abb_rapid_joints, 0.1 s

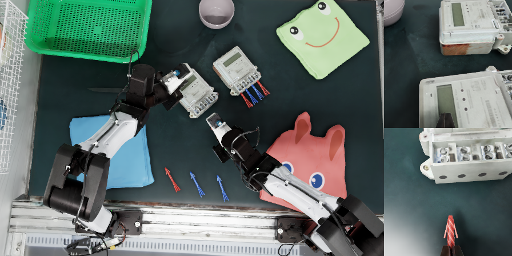R joints 46 100 42 9 5 5, 285 -16 34, 50 43 -75, 65 -76 0, 5. L joints -16 111 57 12 29 25, 430 97 68, 49 -65 -58, -81 -59 -2, 0. Camera 175 59 940, 13 1 -99, 4 -100 0
T_ROB_R: MoveAbsJ [46.3,99.6,42.2,8.8,4.8,5.1], vmax, fine, tool0;
T_ROB_R: g_MoveTo 5.0;
T_ROB_L: MoveAbsJ [-15.9,110.8,56.7,12.4,29.4,25.2], vmax, fine, tool0;
T_ROB_L: g_MoveTo 0.0;

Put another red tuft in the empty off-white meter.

T_ROB_R: MoveAbsJ [36.0,94.3,37.7,11.5,-4.8,-4.8], vmax, fine, tool0;
T_ROB_R: g_MoveTo 0.0;
T_ROB_L: MoveAbsJ [-15.8,112.0,55.2,12.8,29.9,25.5], vmax, fine, tool0;
